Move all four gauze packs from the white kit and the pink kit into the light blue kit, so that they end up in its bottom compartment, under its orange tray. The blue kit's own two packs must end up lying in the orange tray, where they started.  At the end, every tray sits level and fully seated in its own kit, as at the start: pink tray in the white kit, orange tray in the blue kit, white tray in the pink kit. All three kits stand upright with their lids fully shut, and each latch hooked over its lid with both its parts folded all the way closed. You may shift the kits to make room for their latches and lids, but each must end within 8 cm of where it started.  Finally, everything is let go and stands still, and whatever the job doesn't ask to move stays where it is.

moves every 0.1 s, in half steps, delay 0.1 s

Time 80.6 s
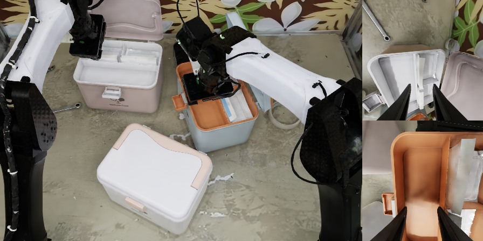C557 R517667375492596528596500527059 L450657404503593536509464593042

R500506500499500498536
R500506500499500498536
R500508500499500498536
R500508500499500498536
R500506500499500498536
R501506502499500498536
R501506502499500498536
R501506502499500498536
R500506500499500498536
R500506500499500498536
R501506502499500498536
R501506502499500498536
R500506500499500498536
R502506499499500498536
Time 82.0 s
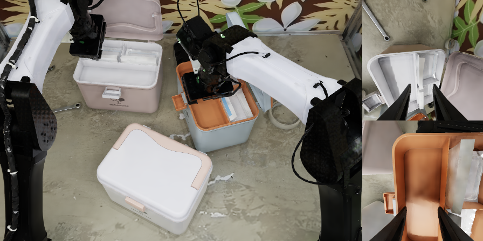C557 R517667375492596528596500527060 L450657404503593536509464593042

R502506499499500498536
R502506499499500498536
R502496499499500498536
R502484499499500498536
R502472499499500498536
R502462499500500500536
R502452499501500502535
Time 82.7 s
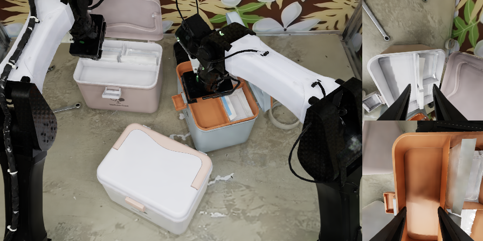C557 R517666375494596526596499527060 L450657404503593536509464593042

R501442497504500502535
R493422497505498504535
R487408494505498504535
R485402491503498505535
R482404485503498505535
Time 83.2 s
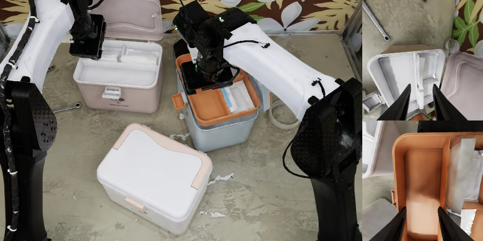C557 R515657377494596527596498527060 L450657404503593536509464593042

R490430480501500502535
R500458477498500501535
R504478476497500499535
R503480482498500501535
R499478487502500503535
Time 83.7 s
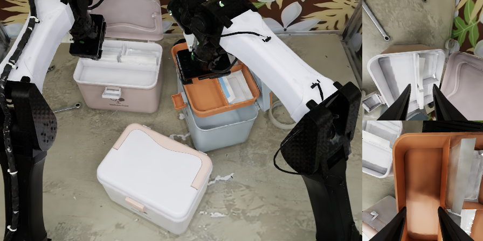C557 R514651376495596526596498527060 L450657404503593536509464593042

R498476489503500505535
R496476493503498505535
R497476492503498505535
R499476494503500505535
R498476497503500505535
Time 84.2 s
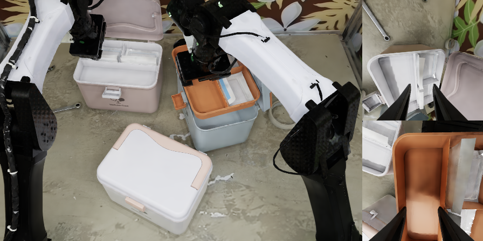C557 R514651375495597525596498527060 L450657404503593536509464593042

R498476497503500505535
R499478498503500505535
R499482498503500505535
R497490499502500503535
R498498501501500502535
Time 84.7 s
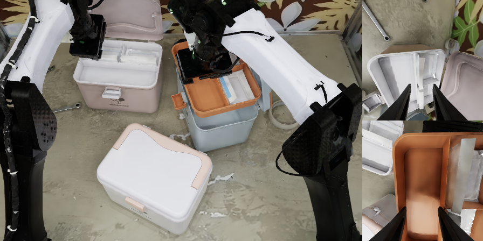C557 R514648374493596527596499527060 L450657404503593536509464593042

R498506501500500500535
R497508502500500500535
R497508502500500500535
R498508501500500500535
R498508501500498500535
R498506501500498500535
R498500501500498500535
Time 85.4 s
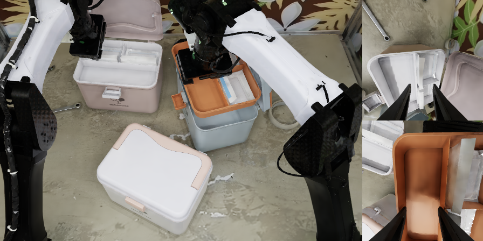C557 R514649374494596527596499527060 L450657404503593536509464593042

R499496503500500500535
R499496503500500500535
R499496503500500500535
R500500500499500498535
R502506499499500498535
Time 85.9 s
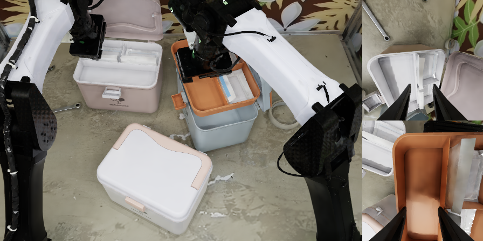C557 R513647375492596528596500527060 L450657404503593536509464593042

R503508498498500497535
R503508498498500497535
R503508498498500497535
R502508499498500497535
R502508499499500498535
R500506500499500498535
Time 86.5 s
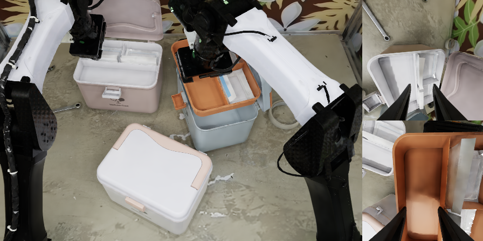C557 R514647374493596528596500527060 L450657404503593536509464593042

R500506500499500498535
R501506502499500498535
R497504476499500498535
R491502451499500498535
R489496425500502500535
R485470418507504507535
R490452434514508510535
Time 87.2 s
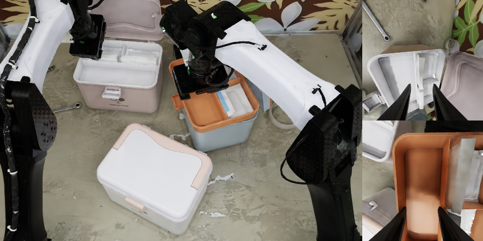C557 R512653363497598521595496530060 L450657404503593536509464593042

R493452439515510512535
R494464438512512509535
R497478438509512506535
R498478433508512505535
R502476431509514506535
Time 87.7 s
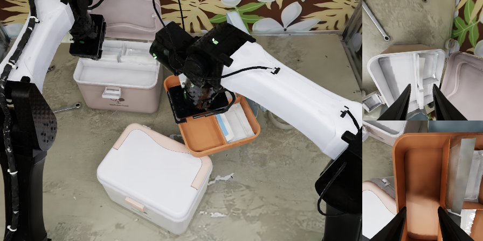C557 R510649347496597524596497528060 L450657404503593536509464593042

R506474437509514506535
R511474434509516506535
R517476433509516506535
R521482435505516504535
R529484433505518504535
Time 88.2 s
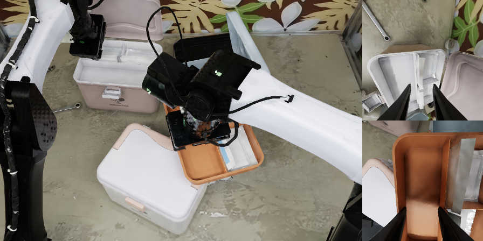C557 R510647331495597525597498525060 L450657404503593536509464593042

R536484433505520504535
R544488438506520501535
R556490442504520502535
R569496448504522500535
R569500455504522500535
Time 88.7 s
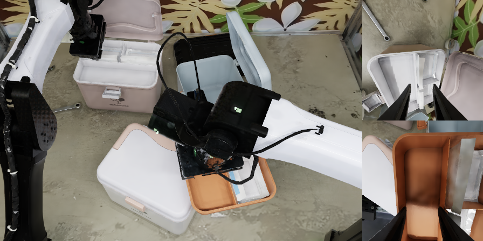C557 R517647318495596526598500518060 L450657404503593536509464593042

R578502466504522500535
R585508478504522500535
R583510486503520498535
R586514499504520500535
R588518509504518500535
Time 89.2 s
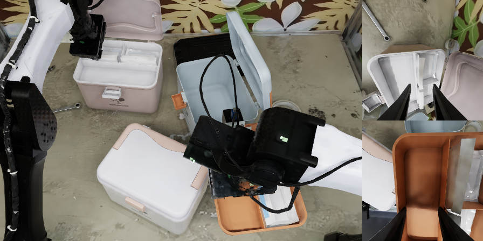C557 R530649311497596527600500510060 L450657404503593536509464593042

R584522514503516498535
R578522520504512500535
R574526525503508501535
R567526525503506501535
R563528527503502501535
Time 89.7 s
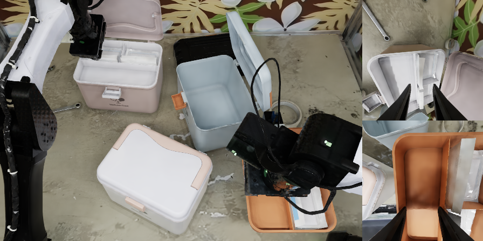C557 R548654315502596527600499496060 L450657404503593536509464593042

R559530527502500503535
R553532526501498502535
R554534530501496502535
R553536533502494503535
R552536527499494503535
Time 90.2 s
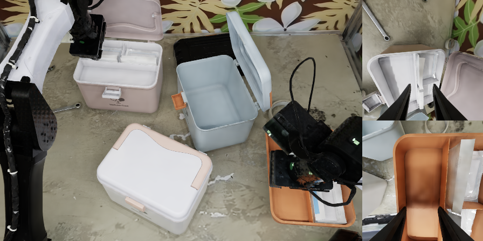C557 R561661320504596527599498490060 L450657404503593536509464593042

R549536533502494503535
R546536540503492505535
R540534539505492504535
R542536542506492506535
R541538547506490506535
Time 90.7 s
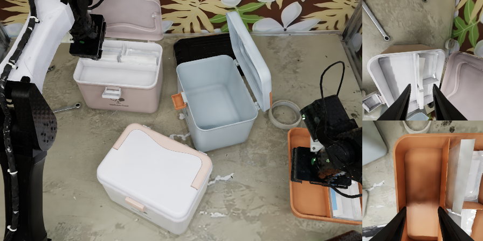C557 R573669325505597524599498486060 L450657404503593536509464593042

R539538549506492506535
R542540549507492503535
R544540553509494504535
R541536552509494504535
R544538553509496504535
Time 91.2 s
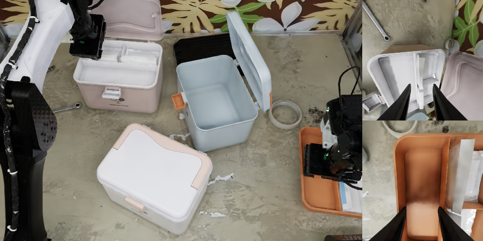C557 R585678331505597522598499482060 L450657404503593536509464593042

R543534554511496503535
R537530548511498503535
R527528540511498503535
R518526533511496503535
R510520524508496502535
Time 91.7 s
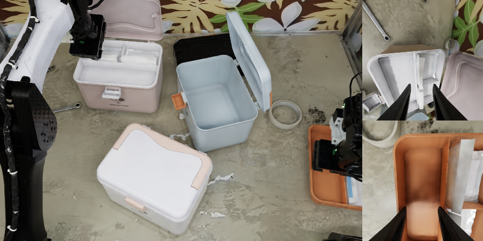C557 R592685337505597523598500481060 L450657404503593536509464593042

R504522518508496502535
R499520514507498503535
R500524512507498503535
R499518510507498503535
R500516512507498503535
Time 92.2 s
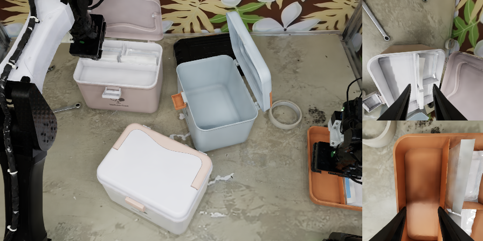C557 R592690337505597524598500481061 L450657404503593536509464593042

R500514512507498503535
R500512512505498504535
R499514510505500504535
R498514508505500504535
R499514506504500502535
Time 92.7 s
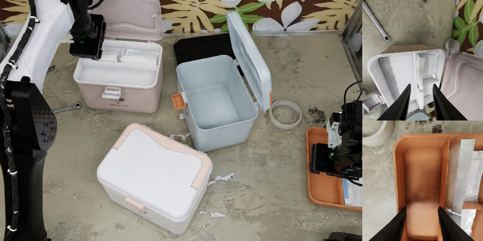C557 R592692339505597525598500482061 L450657404503593536509464593042

R499510503502500503535
R498508501502500503535
R497508499500500504535
R497508499499500503535
R499508498499500503535
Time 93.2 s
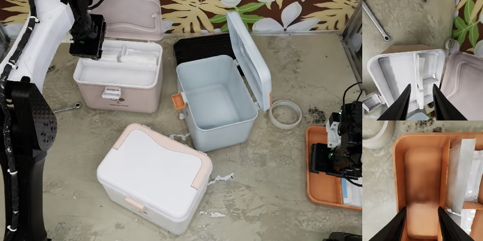C557 R592692339505596527598500482061 L450657404503593536509464593042

R499506498499500503535
R498506497499500503535
R498506497499500503535
R498506497500500500535
R498506497500500500535
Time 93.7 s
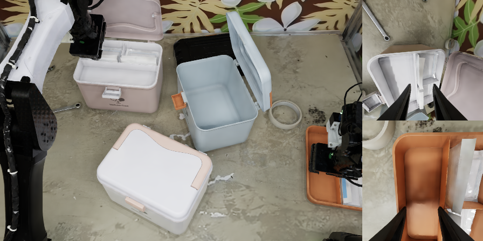C557 R592692339504596527598501482061 L450657404503593536509464593042

R498506497500500500535
R501506497500500500535
R501506497500500500487
R500506496500500500487
R498504497499498498488
R499496503
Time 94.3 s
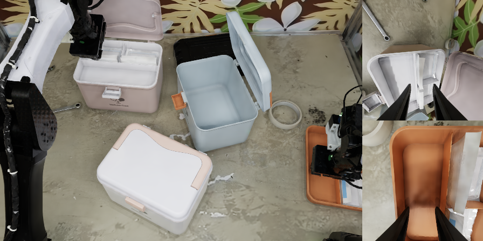C557 R592694338503597526598502482049 L450657404503593536509464593042

R503490508
R503492508
R500500500500500500500
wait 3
R500474500
R500450500
R495428496
R489418490500502500500
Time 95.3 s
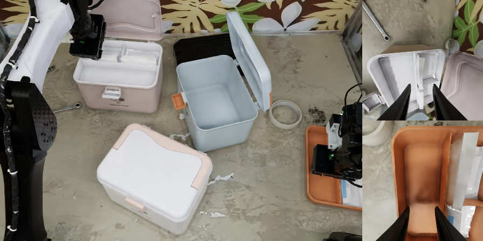C557 R592689339504596527598502482049 L450657404503593536509464593042

R465434465492506503500
R442454444485508507500
R433468433481512507500
R435470432481516507500
R434468439480518505500
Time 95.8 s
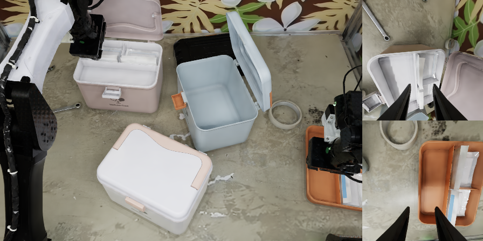C557 R581679334500597525599504484049 L450657404503593536509464593042

R434466442480520505500
R458474455485520502500
R461474456485520502500
R454470456484518501500
R437462455484514501500
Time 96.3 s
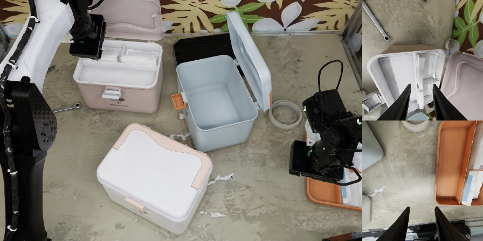C557 R569673327498599516598506480049 L450657404503593536509464593042

R457470465487514498500
R464476464485516495500
R458474462484516493500
R440466460484512493500
R461474470488514496500
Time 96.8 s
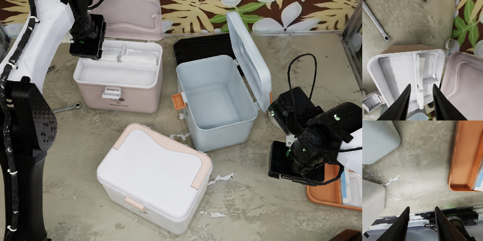C557 R554667322496599510598506481049 L450657404503593536509464593042

R465474470489516493500
R460474466490516492500
R440466464490512492500
R462476472493512493500
R467478473495514491500
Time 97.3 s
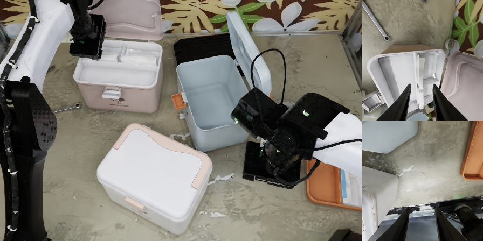C557 R541661318496600507598505480049 L450657404503593536509464593042

R461478468495514491500
R443470465495512491500
R461478475497512492500
R464480475496514490500
R462482469498514489500
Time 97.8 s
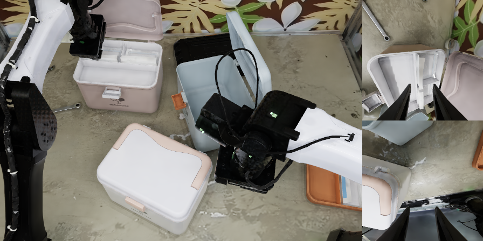C557 R530658314496600505597505477049 L450657404503593536509464593042

R444476466499512491500
R465484474499512491500
R466486476499514491500
R464486473501514490500
R444484466502512492500
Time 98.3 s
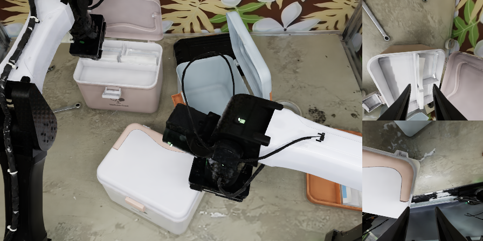C557 R517654308497600504597504475049 L450657404503593536509464593042

R465490474502512492500
R467494478501514490500
R462494476503516489500
R442492470504514491500
R462498476504512491500
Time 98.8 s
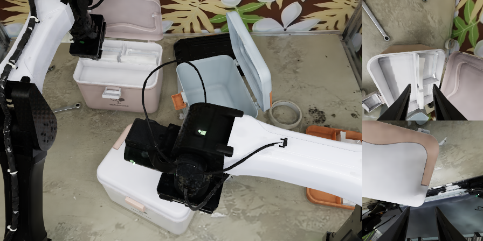C557 R502652302495600504596506472049 L450657404503593536509464593042

R467504481504514491500
R463506485503518489500
R441508480504518491500
R460512485503514489500
R470522493502516487500
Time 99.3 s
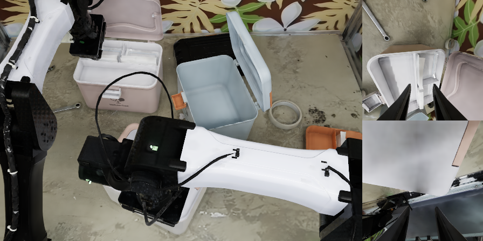C557 R488653298494600504594507467049 L450657404503593536509464593042

R476526503501518486500
R466526507502518487500
R473530505502516487500
R489524502501514486500
R499518503501512486500
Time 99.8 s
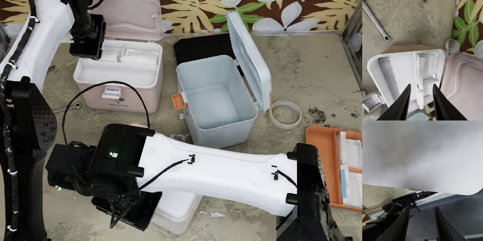C557 R479658299496600504591505460049 L450657404503593536509464593042

R502516503501510486500
R506520506501510486500
R510522505501510486500
R511522507501510486500
R510518508501508486500
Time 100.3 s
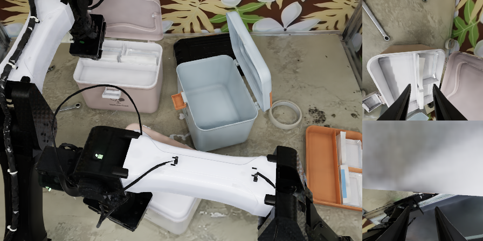C557 R476660300498600504590503457049 L450657404503593536509464593042

R508518509502508487500
R512518509501508486500
R518514506501508486500
R518510506500506488500
R520508506500506488500
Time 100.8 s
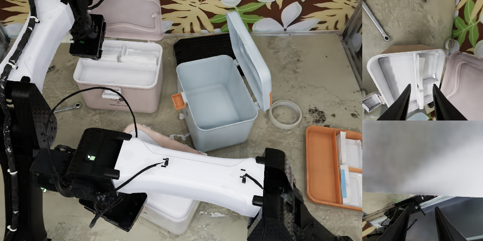C557 R474662300499600503590503456049 L450657404503593536509464593042

R522508505500506488500
R521508504500506488500
R520508502500504488500
R518506503501504490500
R513506502502502492500
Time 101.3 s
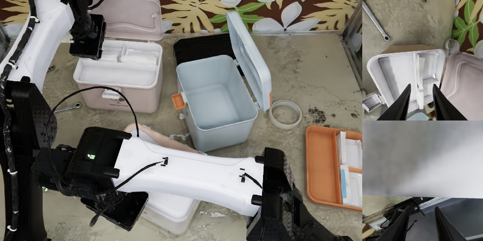C557 R475663300502600503589500454049 L450657404503593536509464593042

R507502503
R504500502
hold
hold
hold
